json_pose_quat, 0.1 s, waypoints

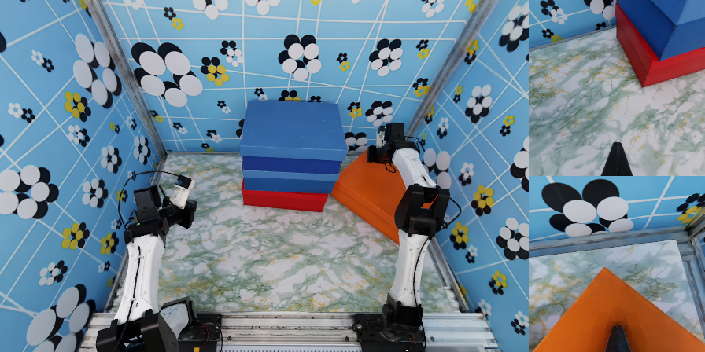R 608 -390 131, 61 -8 -79, -12 -99 1, 0. L 316 304 209, 73 -35 -59, -42 -91 1, 0. Camera -118 73 885, 63 0 -77, 1 -100 0
{"right": {"position": [0.608, -0.390, 0.131], "rotation": [0.023, 0.944, -0.057, 0.326], "gripper": 0.000}, "left": {"position": [0.316, 0.304, 0.209], "rotation": [0.103, 0.870, -0.187, 0.443], "gripper": 0.000}}

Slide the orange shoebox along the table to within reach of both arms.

{"right": {"position": [0.615, -0.324, 0.155], "rotation": [0.007, 0.936, -0.017, 0.351], "gripper": 0.001}, "left": {"position": [0.316, 0.304, 0.210], "rotation": [0.101, 0.871, -0.188, 0.443]}}
